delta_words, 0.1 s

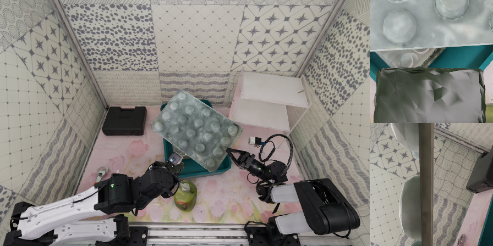R 191 669 398, -82 -15 55, 10 91 40, 4. L -50 614 286, 39 59 71, 77 22 -60, 51. Camera 884, 0 77 64, 100 0 0

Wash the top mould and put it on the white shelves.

R close 4 L left 6 up 29 near 2 tipaway 3 ccw 3 tipright 5 close 4
